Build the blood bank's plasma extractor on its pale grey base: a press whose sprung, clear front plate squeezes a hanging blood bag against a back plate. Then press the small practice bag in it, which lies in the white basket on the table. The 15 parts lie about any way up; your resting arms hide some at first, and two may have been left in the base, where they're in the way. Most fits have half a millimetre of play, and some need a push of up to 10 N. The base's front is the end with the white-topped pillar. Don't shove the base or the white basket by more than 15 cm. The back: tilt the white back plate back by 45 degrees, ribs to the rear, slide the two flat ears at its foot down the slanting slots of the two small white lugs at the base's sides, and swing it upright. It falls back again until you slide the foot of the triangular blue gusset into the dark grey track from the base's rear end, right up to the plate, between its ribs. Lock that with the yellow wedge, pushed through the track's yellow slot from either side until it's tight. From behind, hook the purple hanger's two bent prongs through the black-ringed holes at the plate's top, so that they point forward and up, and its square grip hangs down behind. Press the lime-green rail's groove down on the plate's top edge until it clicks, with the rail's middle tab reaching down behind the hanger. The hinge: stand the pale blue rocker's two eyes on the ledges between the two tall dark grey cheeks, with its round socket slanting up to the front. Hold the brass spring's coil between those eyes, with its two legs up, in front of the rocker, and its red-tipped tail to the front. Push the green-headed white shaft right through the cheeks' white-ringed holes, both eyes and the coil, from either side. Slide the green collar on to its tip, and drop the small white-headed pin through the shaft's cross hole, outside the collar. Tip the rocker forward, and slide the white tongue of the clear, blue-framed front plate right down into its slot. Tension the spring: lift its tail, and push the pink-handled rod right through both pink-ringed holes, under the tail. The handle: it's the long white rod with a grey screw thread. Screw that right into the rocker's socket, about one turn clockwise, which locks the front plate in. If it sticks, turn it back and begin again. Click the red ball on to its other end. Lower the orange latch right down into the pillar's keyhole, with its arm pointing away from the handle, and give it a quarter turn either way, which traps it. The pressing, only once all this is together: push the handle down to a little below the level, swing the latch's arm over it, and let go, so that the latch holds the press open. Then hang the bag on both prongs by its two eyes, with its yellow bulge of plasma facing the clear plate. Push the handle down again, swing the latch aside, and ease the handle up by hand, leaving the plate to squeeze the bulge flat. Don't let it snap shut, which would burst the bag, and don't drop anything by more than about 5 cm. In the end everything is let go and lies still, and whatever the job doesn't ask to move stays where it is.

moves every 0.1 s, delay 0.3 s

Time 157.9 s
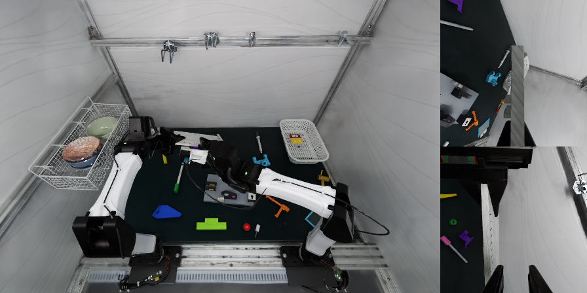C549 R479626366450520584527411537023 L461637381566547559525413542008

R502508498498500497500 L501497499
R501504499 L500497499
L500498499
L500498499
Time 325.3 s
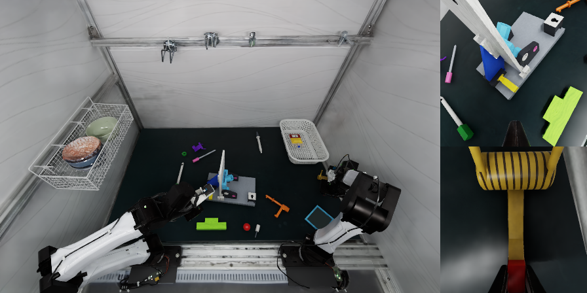C549 R629712352507597521595500468014 L479670329546571553551528418000

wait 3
R500490500 L490506509499492499540
R500480500 L480512518497485497540
R488462494499495502490 L464522528495474494524
R477446489499491504490 L456525533494467490500
R460442475497484507490 L451525532495464487500
R448448463495479511490 L450524531496463485500
R439461449491475515490 L451524527498464484500
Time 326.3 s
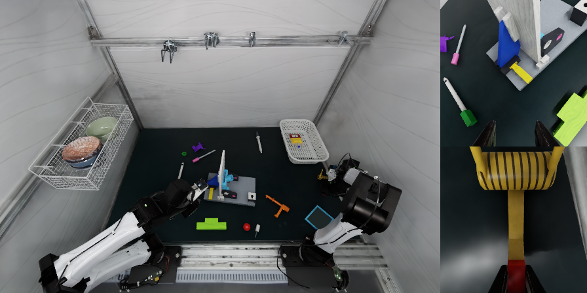C549 R627708351506598519595501469014 L470677335534574557566525429041

R437467442489474517490 L452525525500465484500
R439468438490473517490 L460524523502471486500
R440468435491472517490 L468522523503475487500
R443472440494468516490 L482516523504484490500
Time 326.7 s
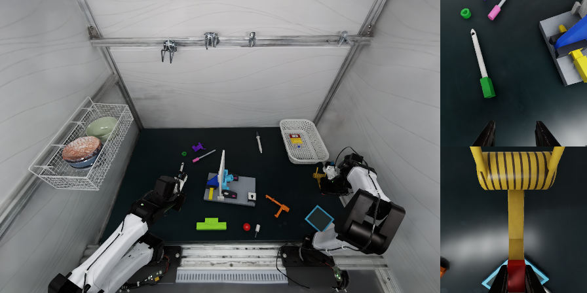C549 R615693342496599516599506486014 L450688344515577563592513463041

R444477445496464516490 L492511524505491493500
R452490475502462513490 L500501520507497495500
R459501502508461511490 L502495515507499496500
R462510531514462510490 L503491511507499497500
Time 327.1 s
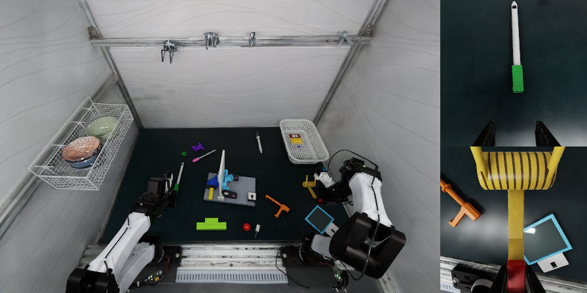C549 R600684328483598508598516512014 L439698348504578562599503489041

R462516549519463510490 L502493507505499498500
R455518558522465511490 L502495505503499498500
R449517560524467512490 L502496503
R441515554524469514490 L502497503
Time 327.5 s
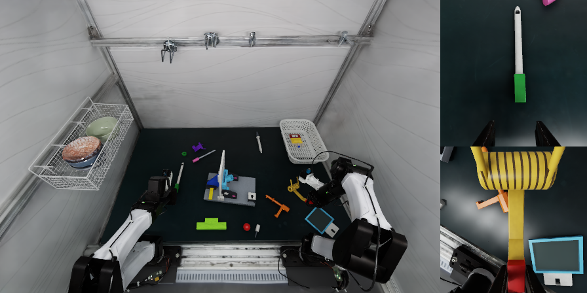C549 R589684329474596504584521549014 L438699352505576565600501491041

R435514549523471515490 L502498502
R429513539521472516490 L501498501
R425512533519472517490
R424511522517473518490
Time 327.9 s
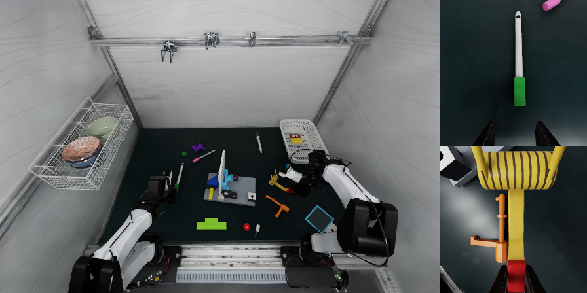C549 R577691344466593509563516576014 L439699352505575566600500492041

R425510516515475519490
R437508508512480517490
R448505504509484515490
R464501503507490512490
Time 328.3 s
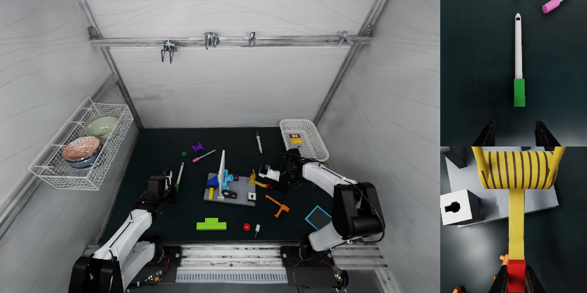C549 R553699354451587510533508594014 L439698353506575566600500492041

R474500501505493510490
R484498500503496508490
R489497499501497507490
R492496497500498506490
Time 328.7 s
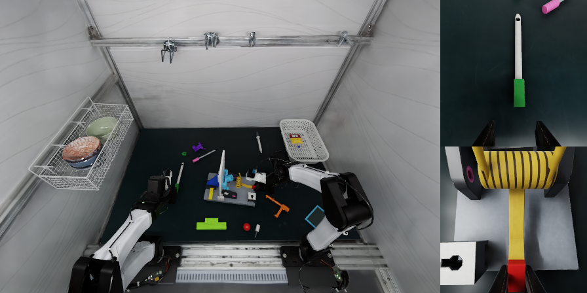C549 R539703356443582508517502598014 L439698353506574567600500492041

R493495496499498506490
R494495495499498506490
R494496495498498505490
R495496495499499504490
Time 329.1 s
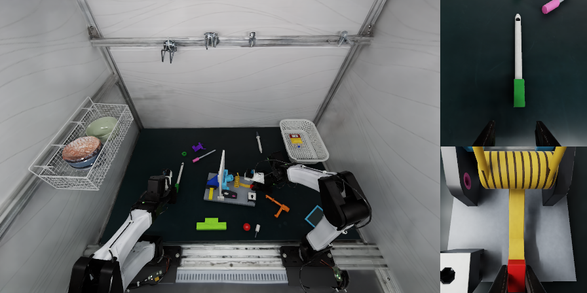C549 R537704357441580510516500599014 L439698353506574567600500492041

R497497497499499503490
R498498498
R499497500
hold
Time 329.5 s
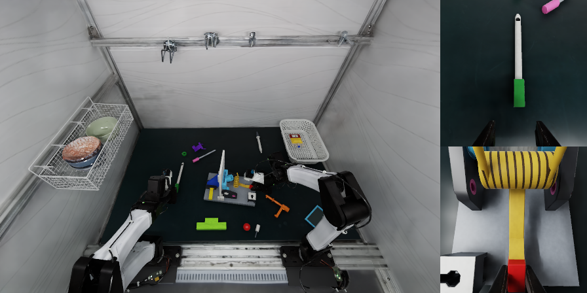C549 R536703356438578508515501599014 L439698353506574566600500492041

hold
hold
L503510509
L506518516
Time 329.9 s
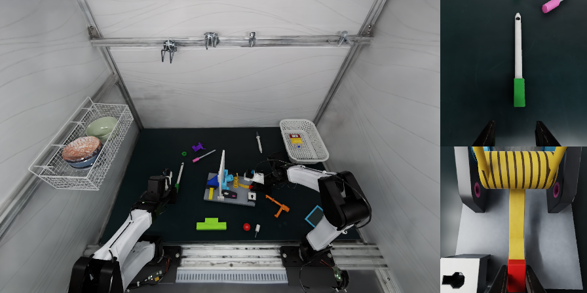C549 R535703356437577507514502599015 L439698353506575566600500492041

L506522521
L505521520
L502512521505499500500
L501505522507499500500
R500499502 L500504517506499500500
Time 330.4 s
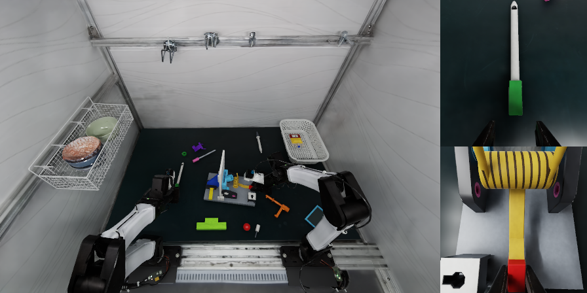C549 R535703355437577507514502599015 L440705355506578562600499491041

R500499502 L499504513505499500500
R500499502 L499505511504499501500
R500499502 L499507509
R500499502 L499508508
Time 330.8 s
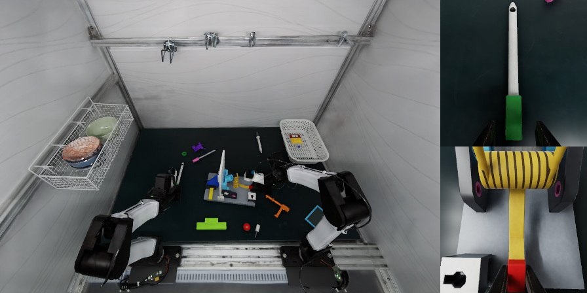C549 R535703355437578507514503599015 L441708360507576564600499490041

L499507508
L498506507
L498503505
L498501504
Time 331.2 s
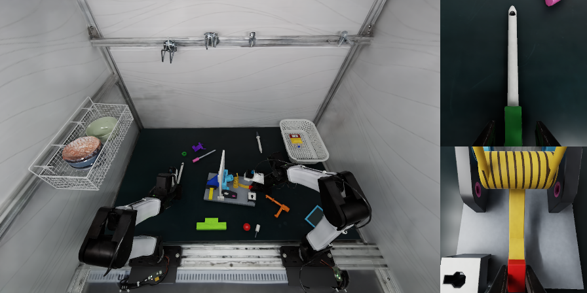C549 R535703355437577507514503599015 L442710362507575565600499491041

L498501503
L498501502
L498502501
L498502501
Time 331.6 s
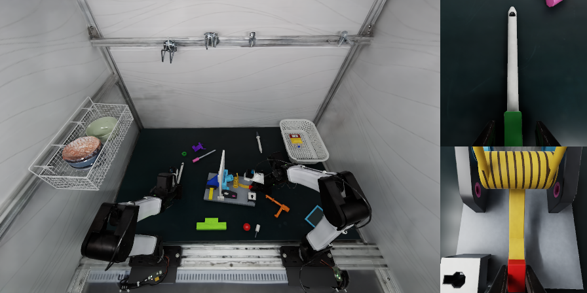C549 R535703355437577507514503599015 L442711363507575566600499491041

L499502500
L499502499
hold
hold
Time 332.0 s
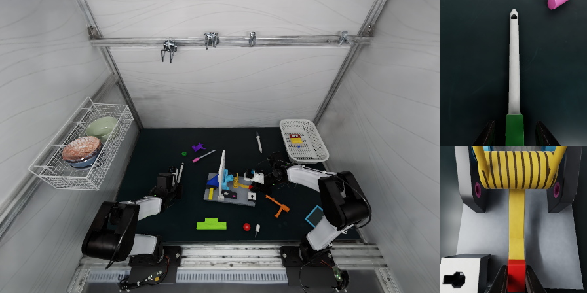C549 R535703355437577507514503599015 L441711364506574567600500491041

hold
hold
hold
L500500500499500499460
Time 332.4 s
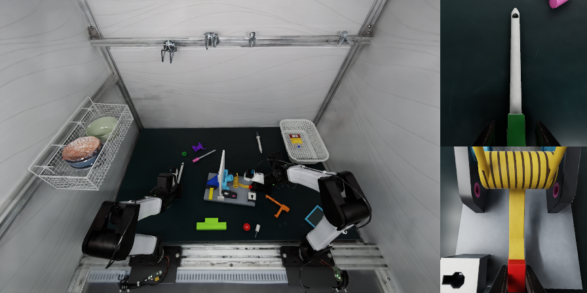C549 R535703356437577507514502599015 L441711364506574567600500492041

L500500500499500499460
L501500500499500500482
L501500500500500500486
L500500500500500500486
L500500500500500500486
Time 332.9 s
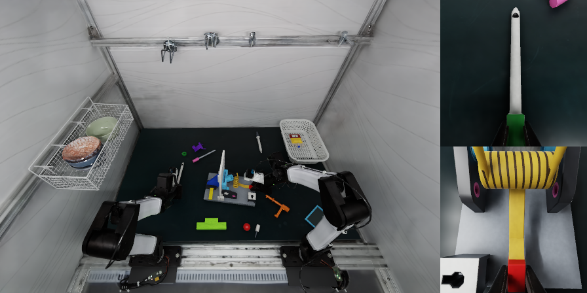C549 R535703356437578508514502599015 L441711364506574567600500492015

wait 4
L500489500
L500478500
L513461492496499500490
L527448485493498500490
L541456467488495502490
L543474448483490505490
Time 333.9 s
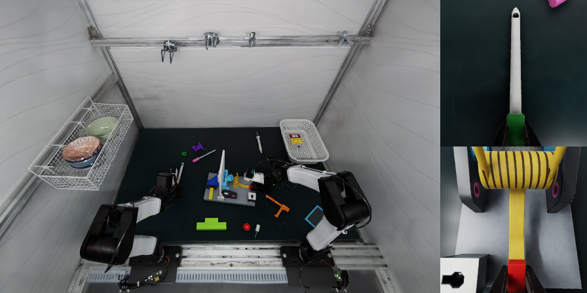C549 R535703356437578508514502599015 L441710363505575566600500492015

L535491430483487511490
L523492425488484516490
L512480429501483516490
L507468436512484515490
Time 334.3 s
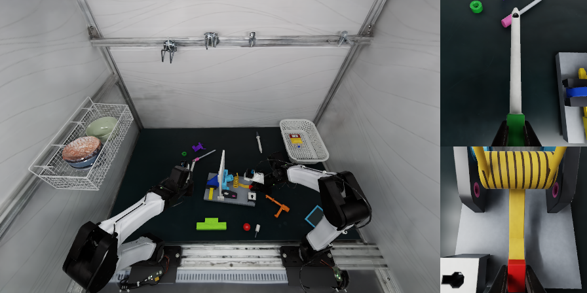C549 R535703356437578508514502599015 L461693355509579561599499485015

L504460442522487509490
L503454448528491504490
L506455451528494498490
L510457453527496495490
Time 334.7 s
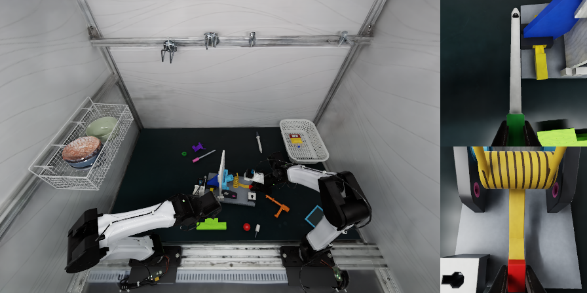C549 R535703356437578508514502599015 L474689332501583556598510484015

L517479457518495499490
L522500461511494504490
L524525481504493510490
L525541494499494513490
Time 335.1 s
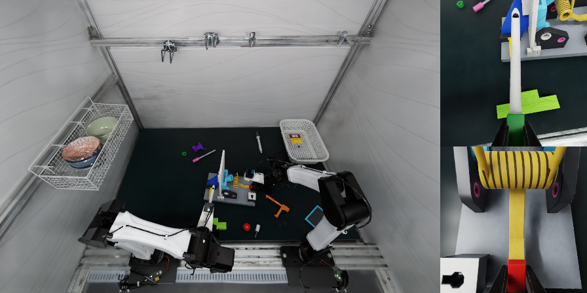C549 R535703356437578508514502599015 L485679307505568573597512481015

L518541510497496511490
L515536520497499508490
L509521520498501505490
L502513518499503505490
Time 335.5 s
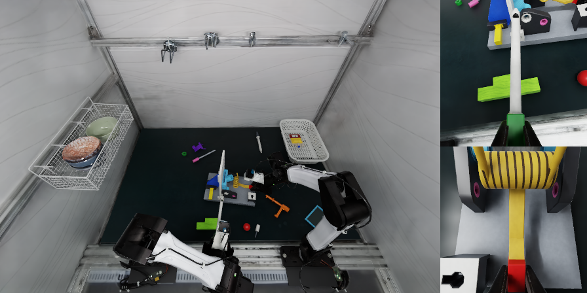C549 R535703356437578508514502599015 L494689298496565576597521486016

L498507511501503506490
L495503508502502506490
L494499506502502506490
L492499506502501506490
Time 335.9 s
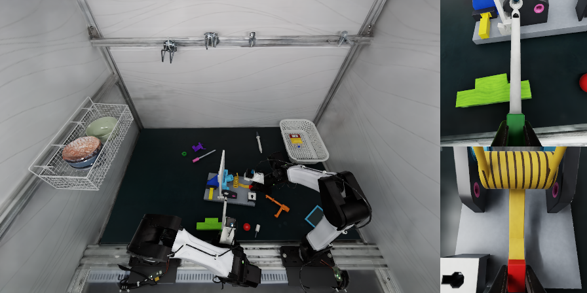C549 R535703356437578508514502599015 L499696303494568573597522487016

L491498506503501506490
L490498506503500506490
L490498506503500506490
L492498505502500505490
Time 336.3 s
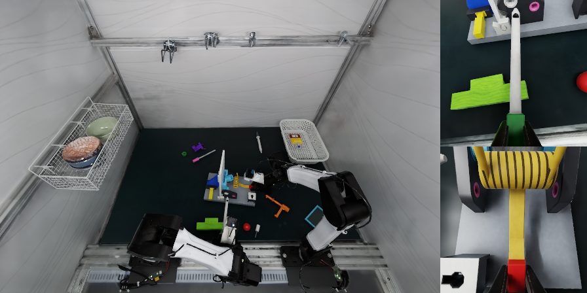C549 R535703356437578508514502599015 L500697303496569572597521486016

L494498504502501504490
L497498502502501502490
L499498501
hold
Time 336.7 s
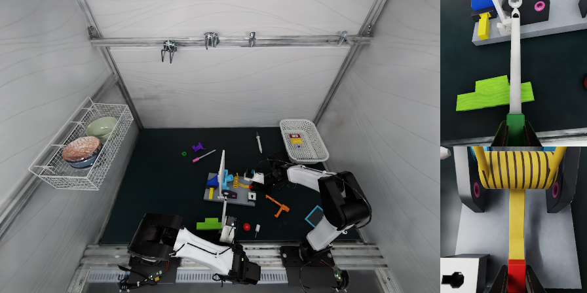C549 R535703356437578508514502599015 L498697304493568573596525486016

hold
hold
hold
L503499499498500499490
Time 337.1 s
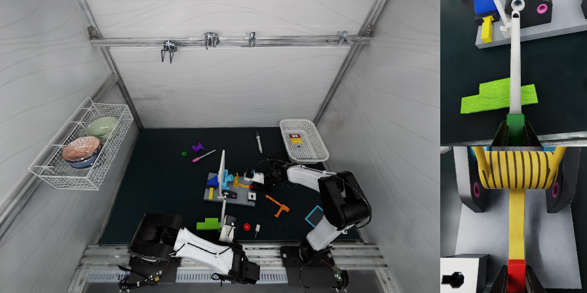C549 R535703356437578508514502599015 L498697305492567574595527486016

L504499498497500498490
L505499500497500498490
L505499503497500498490
L505499502498499497490
L505499501498499497490
L506498499498499496490
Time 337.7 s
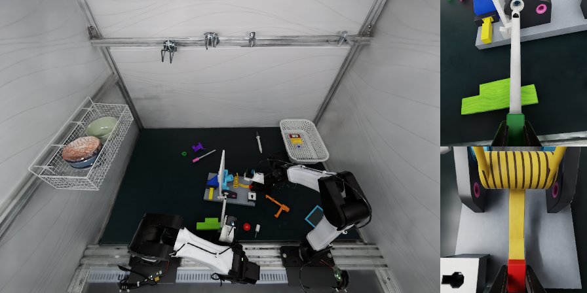C549 R535703356437578508514502599015 L497697305492567574595528485016

L506498499498499496490
L506498499498499496490
L506498499498499496490
L505498499498500496490
L505498499498500497490
L504498498498500497490
L502498498
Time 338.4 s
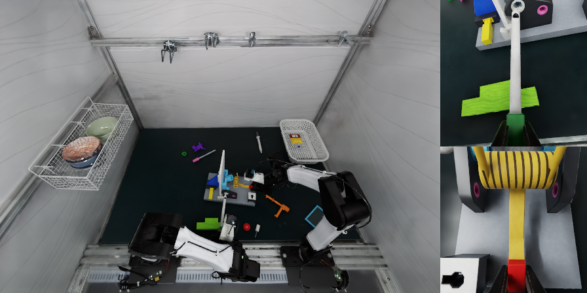C549 R535703356437578508514502599015 L498697306491567574595528486016

L501498499
hold
hold
hold
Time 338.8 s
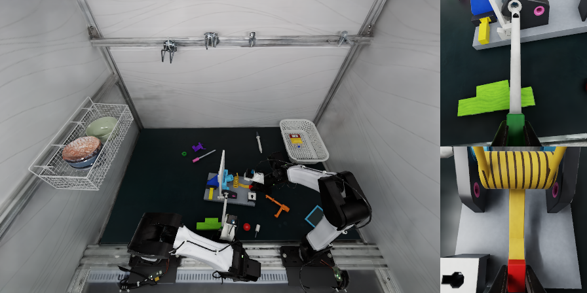C549 R535703356437578508514502599015 L499697306493568573595526485016

hold
L499501501
L499501503
L499501504
L499501504
L498501504
